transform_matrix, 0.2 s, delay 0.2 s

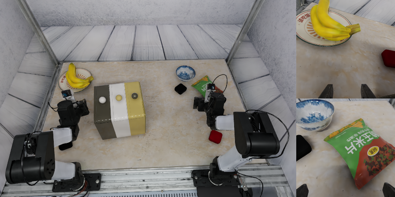R 391 -327 66, 86 -9 -50, -8 -100 5, 96. L 366 330 93, 91 3 -41, 14 -96 24, 35. Camera -155 15 867, 57 -3 -82, -4 -100 2
right matrix: 0.502 -0.078 0.861 0.391 0.003 -0.996 -0.092 -0.327 0.865 0.049 -0.500 0.066; gripper: 0.096
left matrix: 0.388 0.140 0.911 0.366 0.281 -0.959 0.028 0.330 0.878 0.245 -0.411 0.093; gripper: 0.035

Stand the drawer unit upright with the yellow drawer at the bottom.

left matrix: 0.302 0.081 0.950 0.346 0.588 -0.800 -0.118 0.317 0.751 0.594 -0.289 0.122; gripper: 0.034
